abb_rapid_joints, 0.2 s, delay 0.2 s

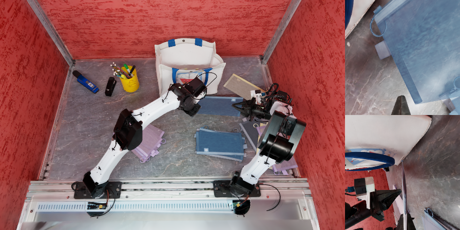R joints -28 103 62 -42 -69 9, 354 -321 122, 48 79 -39, -22 -32 -92, 2. L joints -50 141 131 -60 -2 -4, 365 -119 73, 24 -23 -94, -71 -71 -1, 0. Camera -142 -30 982, 47 0 -88, -1 -100 -1
T_ROB_R: MoveAbsJ [-28.4,102.6,61.6,-42.2,-68.7,8.8], vmax, fine, tool0;
T_ROB_R: g_MoveTo 2.2;
T_ROB_L: MoveAbsJ [-49.9,140.5,131.2,-60.2,-1.8,-4.0], vmax, fine, tool0;
T_ROB_L: g_MoveTo 0.0;

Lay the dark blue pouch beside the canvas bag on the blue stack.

T_ROB_R: MoveAbsJ [-28.7,100.8,62.8,-42.9,-68.3,9.8], vmax, fine, tool0;
T_ROB_R: g_MoveTo 0.0;
T_ROB_L: MoveAbsJ [-49.9,140.2,130.8,-59.8,-1.6,-4.1], vmax, fine, tool0;
